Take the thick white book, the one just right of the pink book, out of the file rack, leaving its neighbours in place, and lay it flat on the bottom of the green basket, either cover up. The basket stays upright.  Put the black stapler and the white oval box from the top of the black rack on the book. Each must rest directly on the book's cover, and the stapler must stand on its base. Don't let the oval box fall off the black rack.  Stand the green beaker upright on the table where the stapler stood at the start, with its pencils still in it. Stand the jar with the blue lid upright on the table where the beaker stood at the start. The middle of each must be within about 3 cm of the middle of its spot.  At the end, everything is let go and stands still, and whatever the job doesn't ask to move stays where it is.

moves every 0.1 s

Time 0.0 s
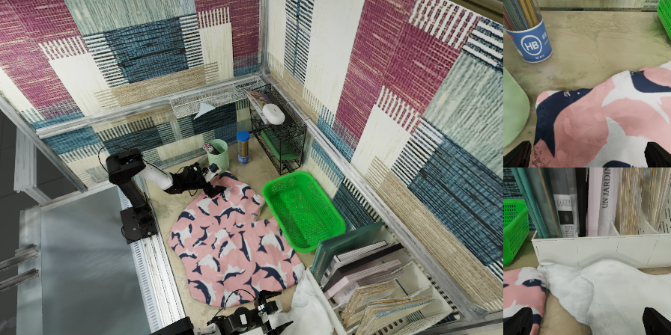C553 R530761296593520532533500405094 L462774438577549541547501412094

R513482498499498503460
R527464497498497505460
R539445497498495507460
R541443500496493509460
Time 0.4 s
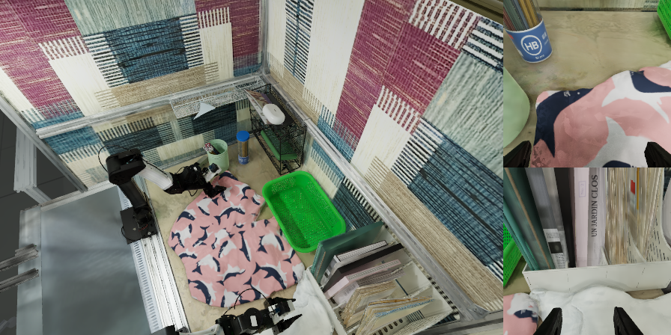C553 R540744293593518532532501405035 L462774438577549541547501412094

R535460502493491515460
R530472503492490519475
R527472506492491519492
R527470509493492519500
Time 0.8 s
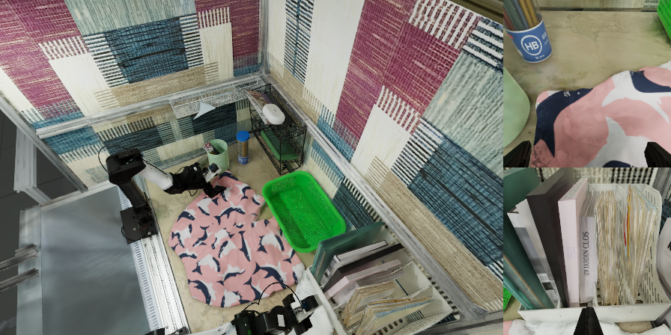C553 R553725293589527536537500407000 L462774438577549541547501412094

R523467513493494519500
R521464514493496518500
R510483510495497515500
R501504505496498513500
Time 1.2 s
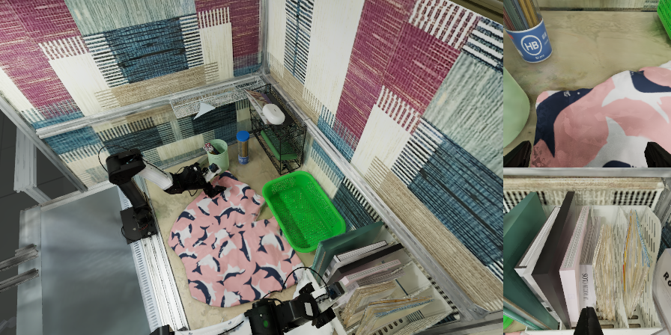C553 R562708296586534537539500408000 L462774438577549541547501412094

R494522503496498511500
R496521504497498509500
R499510504498498504500
R500505505
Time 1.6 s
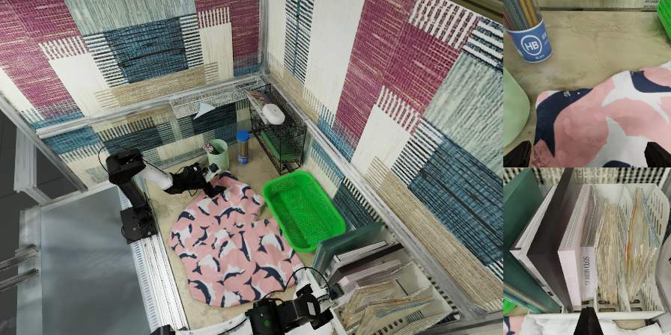C553 R560714295582544536539501408000 L462774438577549541547501412094

R501502505
R501498505
R501495504
R501494502
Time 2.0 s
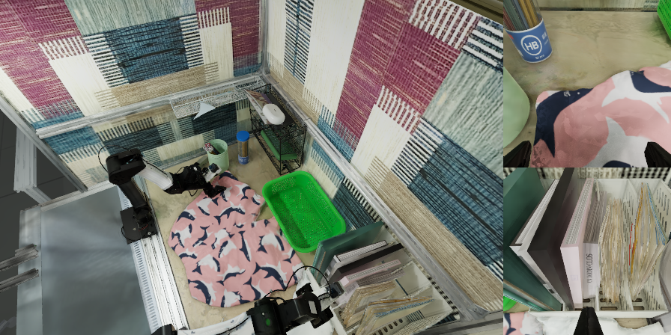C553 R560715296581545536541501409000 L462774438577549541547501412094

R501495501
R501497500
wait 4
R514496505500500501500
R528492510
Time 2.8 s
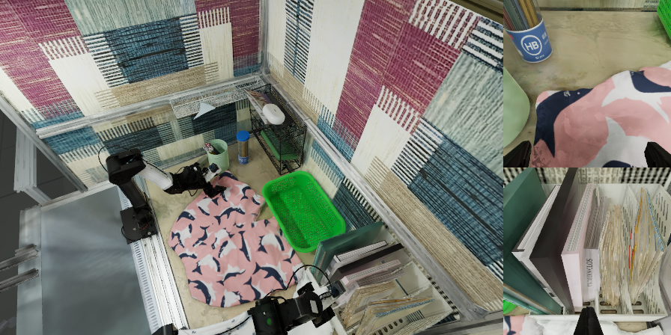C553 R563712297582544537541500409000 L462774438577549541547501412094

R532492512499501502500
R532505513498501505500
R530515514497501508500
R529518511497502508500
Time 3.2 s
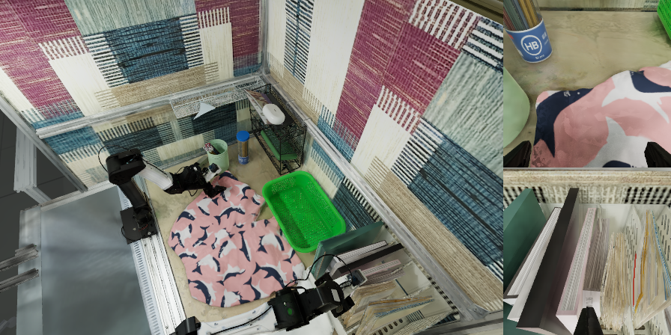C553 R575710303581544538543500410000 L462774438577549541547501412094

R530522511497502508500
R531523511497502508500
R521517507497502507500
R514521503497503506500
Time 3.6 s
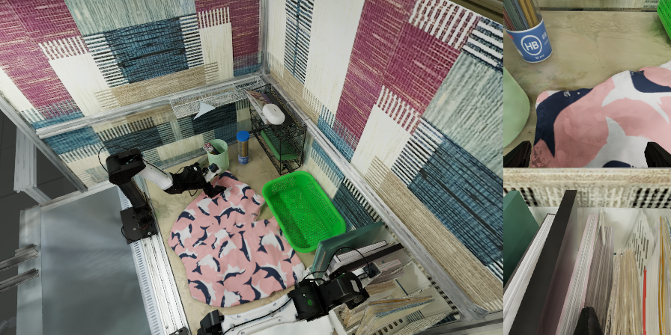C553 R585713308580547538543501410000 L462774438577549541547501412094

R507526501497503507500
R505528499498503505500
R504532499499503504500
R502527497499503503500
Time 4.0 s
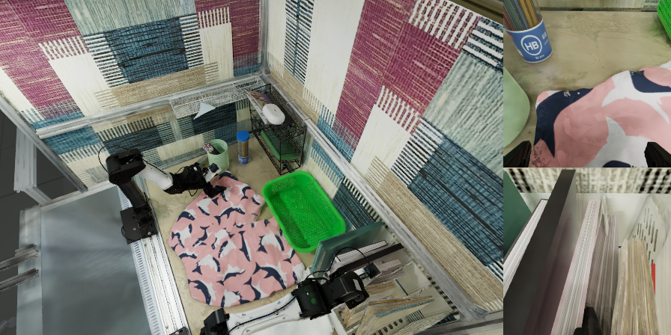C553 R587721308577552537543501410000 L462774438577549541547501412094

R501518497499503502500
R502504497
R501504497
R491504492501502498500
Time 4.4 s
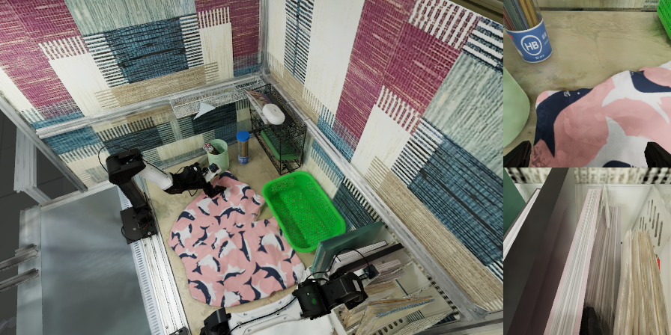C553 R587722308577551537543501410000 L462774438577549541547501412094

R481504488502502496500
R471502484503502495500
R468502482503502496500
R469503481503502496500
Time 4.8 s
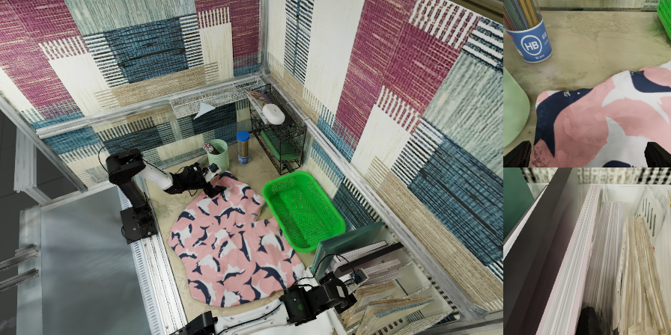C553 R579722306581545538543500410000 L462774438577549541547501412094

R471503481503502495500
R470504480503502495500
R470504480504502495500
R470504481504501494500
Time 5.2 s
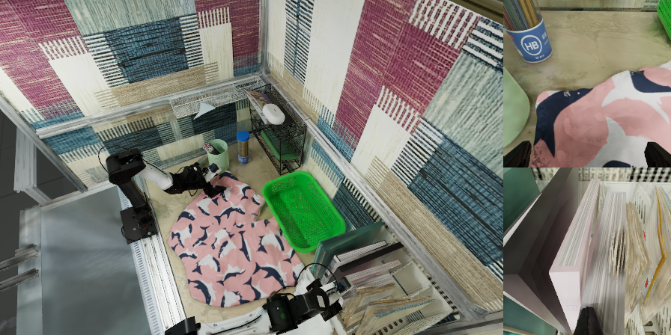C553 R570723302584540538542499409000 L462774438577549541547501412094

R471504482504501494500
R471505482505501494500
R472506483505501493500
R473508483505501492500
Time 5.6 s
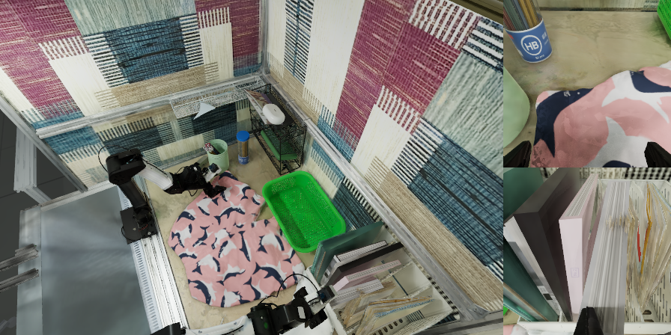C553 R560726297586532539541499409000 L462774438577549541547501412094

R475511484505501491500
R479515486506500490500
R482520487506500490500
R480526488506500490540
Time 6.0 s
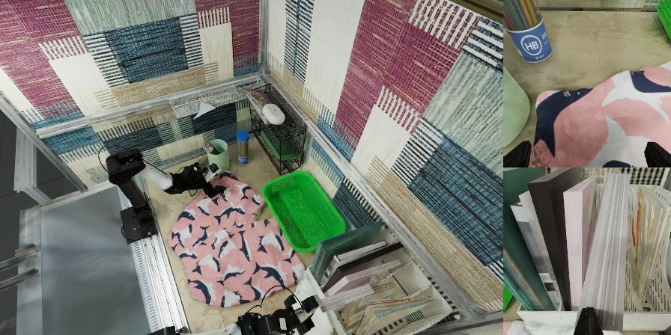C553 R553731293589521540541499409007 L462774438577549541547501412094

R478530489506500491540
R481525491504500494540
R485514493505500493523
R490504493505501491516
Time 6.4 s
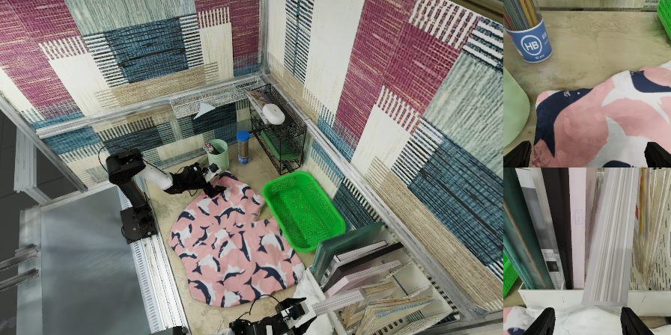C553 R547741292590516541542500409059 L462774438577549541547501412094

R489507492504501492505
R490509492504501494500
R491506492503501495500
R493503493503501495500
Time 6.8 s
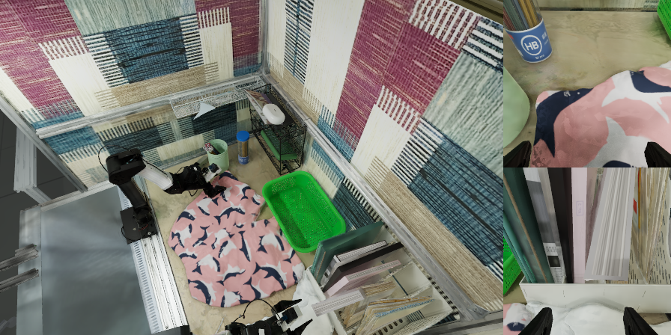C553 R544745291590511541542500409062 L462774438577549541547501412094

R493503494503501496500
R494505494503501497500
R493508493502501498500
R493508493
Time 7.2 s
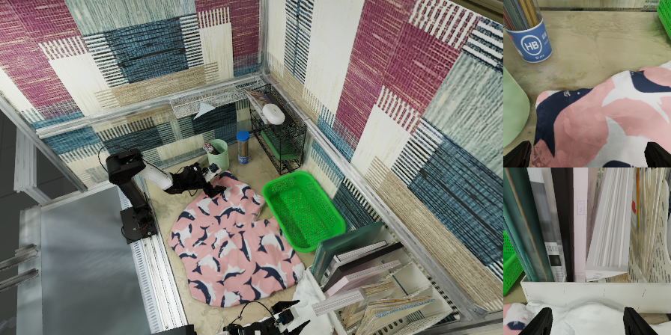C553 R542746290591507541542500409062 L462774438577549541547501412094

R494506494
R496503495
R498502495
R498504495
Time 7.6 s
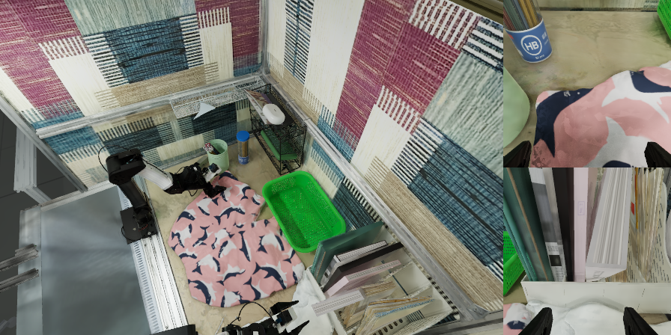C553 R541746290591506541541499409062 L462774438577549541547501412094

R498505495
R498505495
R498505496
R498504498
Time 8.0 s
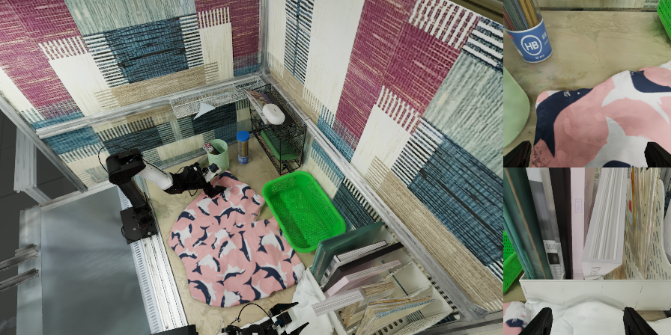C553 R541747289591506541541500409062 L462774438577549541547501412094

R499502499
hold
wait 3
R514501505501500498500
R528503510
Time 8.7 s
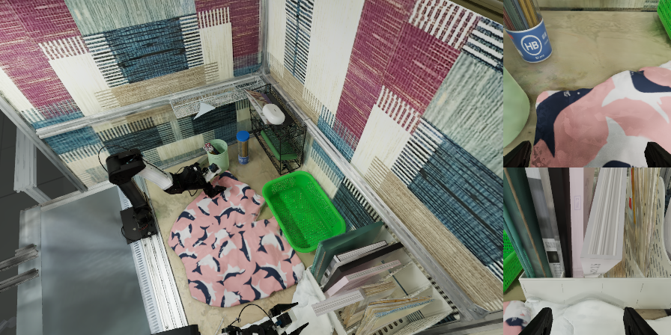C553 R542749289591507541541501409062 L462774438577549541547501412094

R537501513502500497500
R538490513502500494500
R532483513502500493500
R527484513502500494500
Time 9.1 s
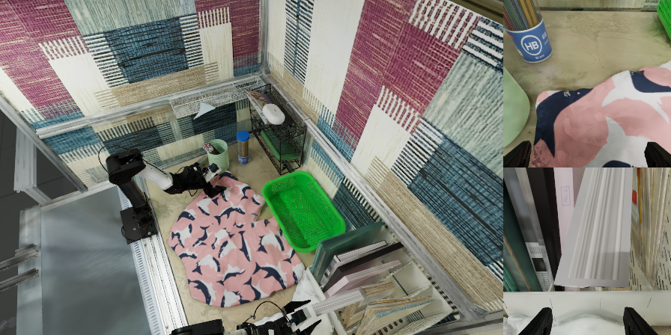C553 R554751292591505541541501409062 L462774438577549541547501412094

R518488511501500496500
R515491510501500497500
R513493509
R514493509
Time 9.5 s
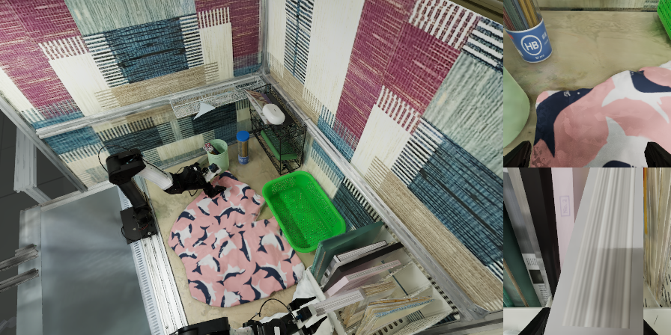C553 R558750294591503542542501409062 L462774438577549541547501412094

R513493508
R513494508
R513496507
R512497508
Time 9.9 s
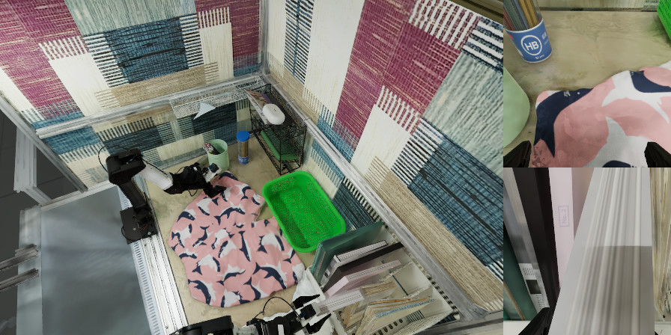C553 R561748295591501542542501409062 L462774438577549541547501412094

R510498507
R507500506499501501493
R506501505499501502493
R505502504
